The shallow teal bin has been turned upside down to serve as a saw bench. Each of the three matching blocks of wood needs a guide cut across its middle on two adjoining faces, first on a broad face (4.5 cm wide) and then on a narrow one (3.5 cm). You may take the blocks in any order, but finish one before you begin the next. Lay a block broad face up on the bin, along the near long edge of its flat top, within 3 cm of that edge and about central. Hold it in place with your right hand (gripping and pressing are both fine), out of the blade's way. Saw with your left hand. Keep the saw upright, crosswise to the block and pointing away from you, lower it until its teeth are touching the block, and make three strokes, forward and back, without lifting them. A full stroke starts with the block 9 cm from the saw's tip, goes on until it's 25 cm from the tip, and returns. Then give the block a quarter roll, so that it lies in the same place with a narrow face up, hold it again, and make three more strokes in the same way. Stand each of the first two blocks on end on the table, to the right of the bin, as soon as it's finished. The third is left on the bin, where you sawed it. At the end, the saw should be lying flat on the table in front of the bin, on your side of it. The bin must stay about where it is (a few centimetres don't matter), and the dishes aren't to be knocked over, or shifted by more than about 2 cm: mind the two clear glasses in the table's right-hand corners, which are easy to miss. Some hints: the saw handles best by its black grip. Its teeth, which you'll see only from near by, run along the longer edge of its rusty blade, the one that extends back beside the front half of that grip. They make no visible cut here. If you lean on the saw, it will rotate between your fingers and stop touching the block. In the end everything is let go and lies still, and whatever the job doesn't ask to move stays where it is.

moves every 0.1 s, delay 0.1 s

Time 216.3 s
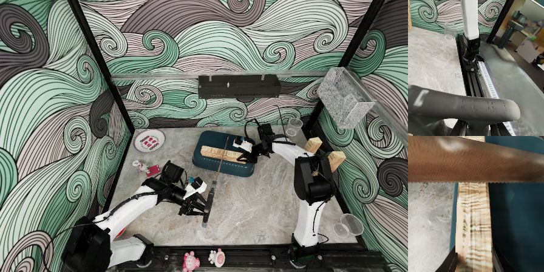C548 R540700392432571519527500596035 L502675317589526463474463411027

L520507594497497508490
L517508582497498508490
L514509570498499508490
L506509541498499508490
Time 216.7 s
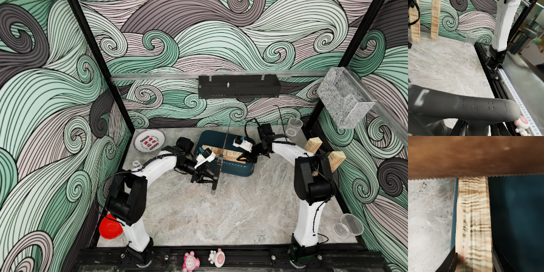C548 R540700392432571520528500596035 L511675349590526465476463410027

L501509519498499507490
L491508481497498507490
L486507458497498507490
L478506427496498507490
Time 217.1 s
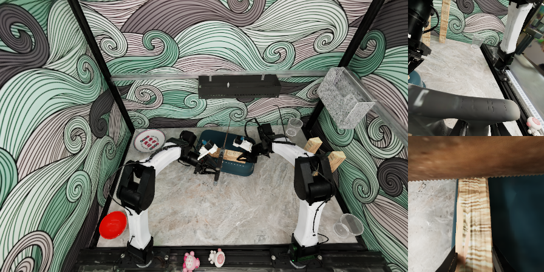C548 R540700392432571520528500596035 L512676355590526467476466409027

L474500407492498508490
L474500401492498508490
L477501405493499507490
L483503431496499505490
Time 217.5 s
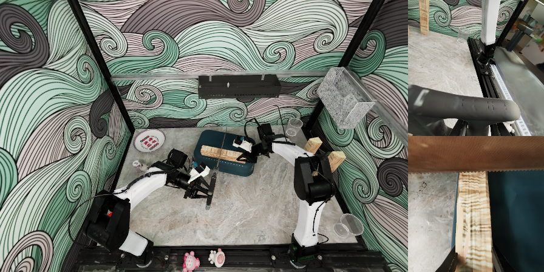C548 R540700392432571520527499596035 L503675326590527466477463410027

L488505452497498505490
L497491482503498502490
L502478499509498500490
L504480506509499500490
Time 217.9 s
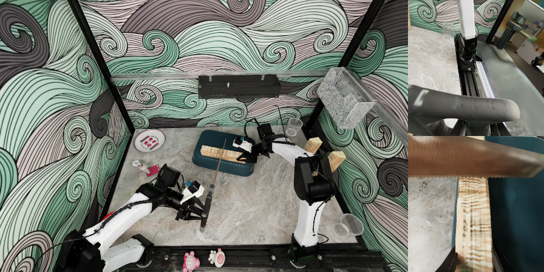C548 R540700392432571520527499596035 L499673309590526464476462411027

L504484508508499500490
L503491506507499501490
L502496504506499502490
L502496504506499502490
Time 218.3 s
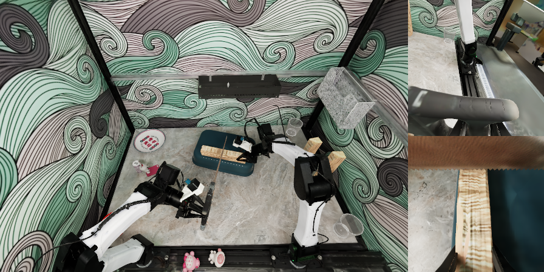C548 R540700392432571520527499596035 L499670310590526465475465410027

L502496504506499502490
L502496504506499501490
L502497503505499501490
L501499502503499500490
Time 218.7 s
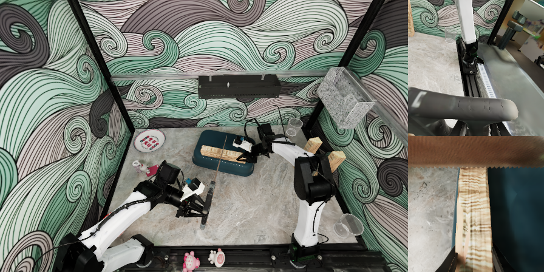C548 R540700392432571520527499596035 L499669311590528466476467409027

hold
hold
hold
hold
